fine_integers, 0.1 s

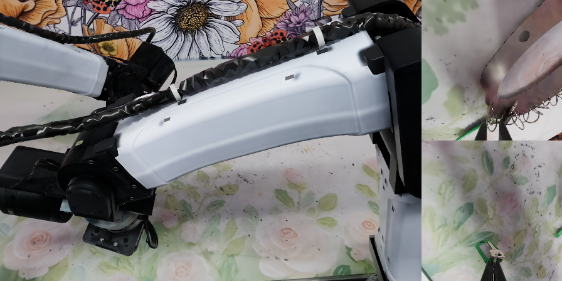R 125 81 95, 44 12 -89, 86 -35 38, 3. L 340 25 37, 28 -32 -90, 91 -22 35, 12. Camera -137 -39 512, 71 -3 -71, -6 -100 -2
12498,8092,9543,23672,16880,6622,258,34019,2544,3740,21612,16226,357,1158

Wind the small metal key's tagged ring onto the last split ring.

12497,8092,9543,23668,16881,6606,0,34171,2289,2876,21719,16282,286,1078
